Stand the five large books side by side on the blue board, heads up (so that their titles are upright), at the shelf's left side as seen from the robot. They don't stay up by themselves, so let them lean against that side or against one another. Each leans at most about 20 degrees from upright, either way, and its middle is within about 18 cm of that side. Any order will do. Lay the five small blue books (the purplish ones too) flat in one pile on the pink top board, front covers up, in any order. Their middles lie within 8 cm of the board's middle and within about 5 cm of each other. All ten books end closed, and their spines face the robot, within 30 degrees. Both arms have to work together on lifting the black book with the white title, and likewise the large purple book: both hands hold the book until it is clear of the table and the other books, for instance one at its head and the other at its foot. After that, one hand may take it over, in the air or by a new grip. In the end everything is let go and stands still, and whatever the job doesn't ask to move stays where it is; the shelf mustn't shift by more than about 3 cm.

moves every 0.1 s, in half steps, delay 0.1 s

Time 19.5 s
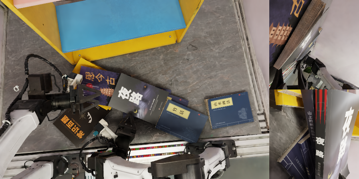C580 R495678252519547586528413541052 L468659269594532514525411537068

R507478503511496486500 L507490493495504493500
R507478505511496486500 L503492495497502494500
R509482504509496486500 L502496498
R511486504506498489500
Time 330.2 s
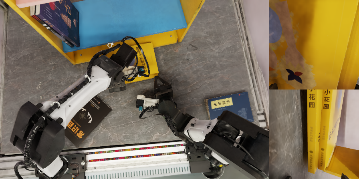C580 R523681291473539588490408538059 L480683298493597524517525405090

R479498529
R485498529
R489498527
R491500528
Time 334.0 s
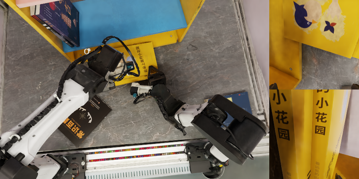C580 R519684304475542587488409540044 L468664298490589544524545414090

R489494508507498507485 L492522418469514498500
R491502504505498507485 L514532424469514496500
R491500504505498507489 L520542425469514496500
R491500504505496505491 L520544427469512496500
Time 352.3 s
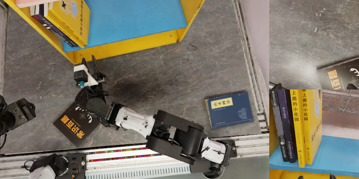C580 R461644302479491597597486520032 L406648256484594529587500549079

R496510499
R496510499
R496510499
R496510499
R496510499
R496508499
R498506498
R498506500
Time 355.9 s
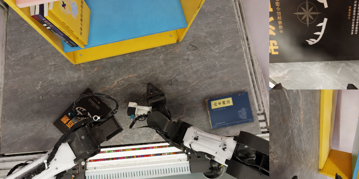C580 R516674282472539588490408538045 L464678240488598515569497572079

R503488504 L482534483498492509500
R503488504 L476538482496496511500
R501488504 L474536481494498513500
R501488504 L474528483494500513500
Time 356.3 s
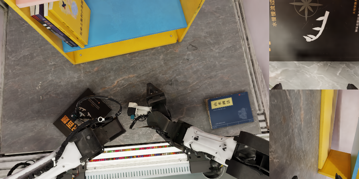C580 R516674282472539588489408537045 L465682240489598515566496575079

R501490504 L474526483496500513500
R501492504 L472526481496500511500
R501494504 L470530479494500513500
R502494502 L470530479494500513500
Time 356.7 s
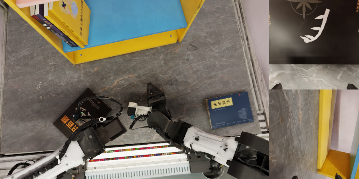C580 R516673282472538588490408537045 L465684240489598516566495575079

R500496502 L472524481494500513500
L470518481494500513500
L470514481494502513500
L468512480494502513500
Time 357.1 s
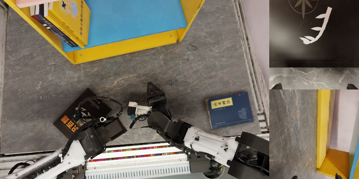C580 R516672282472537589491407536045 L466686240490598516565495575079

L468512480493502516500
L467512478493502516500
L470510481494502513500
L477506484494500511500
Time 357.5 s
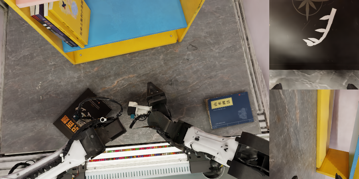C580 R516672283472537589491407536045 L464687239487598515566498575079

L484502491497500507500
L493500495
hold
hold
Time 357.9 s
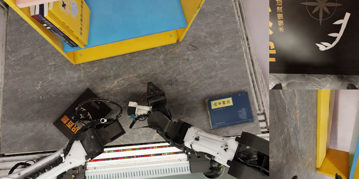C580 R516672283472537589491407536045 L462687237483598513566501575079

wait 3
L502502500
L502506502
L486508511500506498500
L472508522500510498500
L458504526502526498500
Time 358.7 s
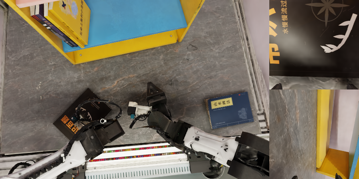C580 R516672283472537589491407536045 L460688237482598512566503575079

L459496530503540495500
L457496531503550495500
L456496535504556497500
L459496539502560500500
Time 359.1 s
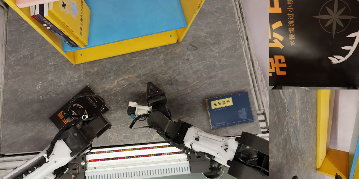C580 R516672283472537589491407536045 L451689240485598514575502566079

L461496542502564500500
L466496545504564497500
L469498549503566495500
L471500552505566495500
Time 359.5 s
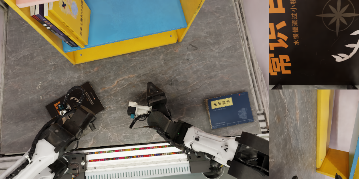C580 R516672283472537589491407536045 L441688244488598515589504545079

L477498559505568495500
L489498569509560492500
L497496580511550492500
L508494592513536491500
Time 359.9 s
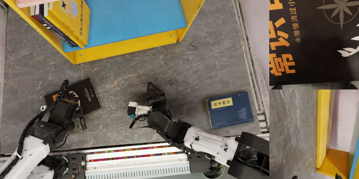C580 R516672283472537589491407536045 L435690248491599511597506523079

L512488604517524491500
L513486610521516492500
L512486612523510491500
L509486610523508491500
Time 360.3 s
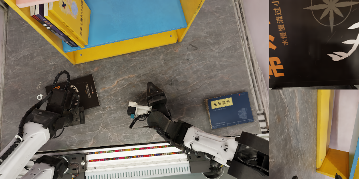C580 R516672283472537589491407536045 L434690256493599510599506515079

L508486606521506492500
L508486594521506492500
L511486586521500492500
L513486577521496492500
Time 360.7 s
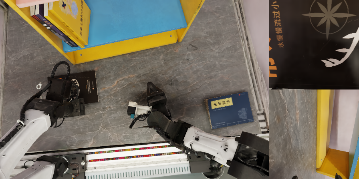C580 R516672283472537589491407536045 L434690263493599511599505514079

L514486573519492492500
L514486571519490492500
L513486569519488492500
L513486565519488494500
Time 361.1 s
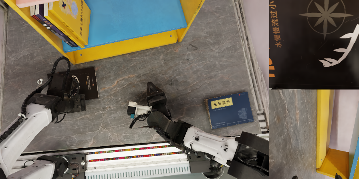C580 R516672283472537589491407536045 L435690267493599511598505517079

L510486563519492494500
L508486562517494495500
L507486556517496495500
L508486553517498495500
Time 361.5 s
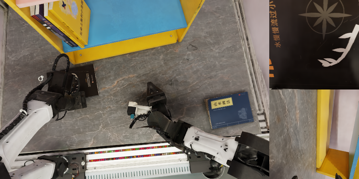C580 R516672283472537589491407536045 L435690269493599512598504520079

L507486547517498495500
L507486547517498495500
L507486547517498495500
L507486547517498495500
L506488544515498495500
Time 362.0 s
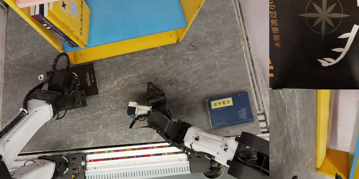C580 R516672283472537589491407536045 L436689271494599513598503520079

L505492534513498495500
L504496520507500497500
L502500508
L502498508
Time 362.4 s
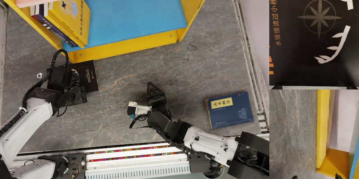C580 R516672283472537589491407536045 L436688275495598517598502521079

L502500508
L502500508
L502500508
L502498508
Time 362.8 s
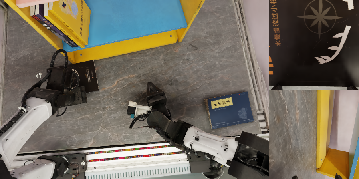C580 R516672283472537589491407536045 L436688275496598517598501521079

L502498508
L502498508
L501498506
L501498506
L503490495
L507482482
L508454476
L506428468
R494502499 L489440463497514507500
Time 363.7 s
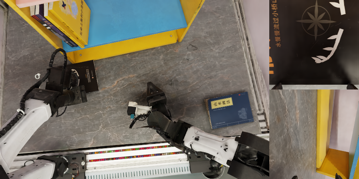C580 R516672283472537589491407536045 L437685276497597523598498521079

R486504501 L471470455486530513500
R480506502 L455500448478544521487
R478504500 L449510447476550523487
R475502499 L452508452478556523481
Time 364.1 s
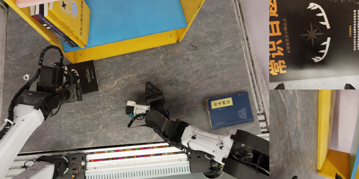C580 R514674283472538588490408537045 L433678279496596529600502506067

R477502498 L454508454478560523488
R479504498 L457508457479562520481
R481506498 L459508459479562520487
R481504498 L464506462481562518481
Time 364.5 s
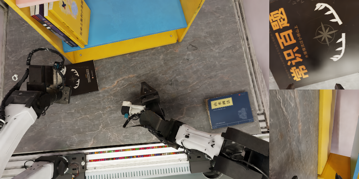C580 R509675283472538588490408537045 L425678279493595529597513481043

R481504498 L469506465481562518488
R481504498 L469508467481562516482
R481506496 L470508471483562516488
R483506495 L470510473482562514483
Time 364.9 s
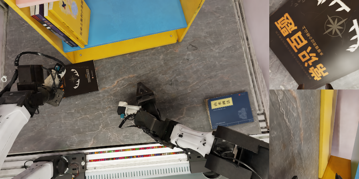C580 R506676283472538588491408537045 L419678280492595530588521458023

R483506495 L473510475482564514489
R485508495 L475512474482564514487
R483508495 L475512476482564514493
R485510495 L477512476482562514500
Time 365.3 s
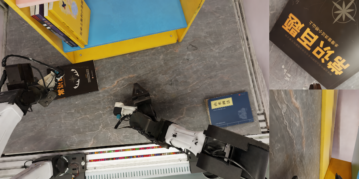C580 R502677282471538588491407537045 L411678281490594531569529434000

R485510495 L477514476482562512500
R487510494 L481514475483558509500
R489510494 L483514475483554509500
R491508496 L489514474485550507500
